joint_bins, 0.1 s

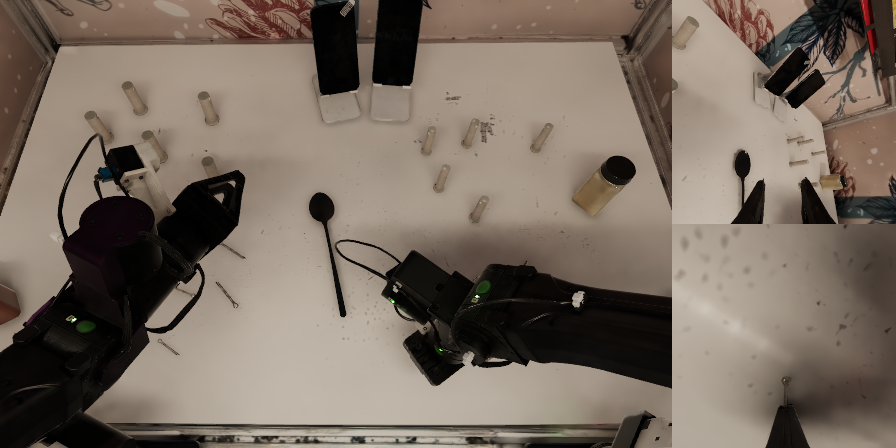R joints 53 92 43 -37 1 18, 152 -103 13, 6 5 -100, 57 -82 -1, 2. L joints -24 56 22 18 0 -58, 313 164 192, 87 -39 -30, 2 -59 81, 25. Camera 9 30 700, 44 1 -90, 1 -100 -1

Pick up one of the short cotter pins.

128 121 131 119 128 128 0 128 128 128 128 128 128 68
